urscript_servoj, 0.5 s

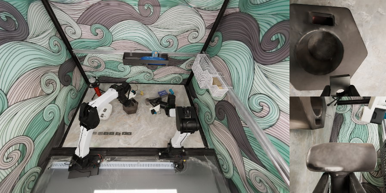R joints -6 97 36 39 -60 -105, 383 -197 154, 55 81 -19, 17 12 98, 20. L joints -36 130 119 -67 9 12, 386 -3 118, 8 -26 -96, -76 -65 11, 22. Camera -146 -61 882, 62 -10 -77, -12 -99 3
servoj([-0.1109, 1.6935, 0.6348, 0.6771, -1.0438, -1.8294]) # right
rq_move(200) # right
servoj([-0.6279, 2.2644, 2.0777, -1.1634, 0.1603, 0.2094]) # left
rq_move(194) # left

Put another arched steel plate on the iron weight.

rq_move(255) # right
servoj([-0.6855, 2.4020, 2.2847, -1.2090, 0.1703, 0.1761]) # left
rq_move(224) # left
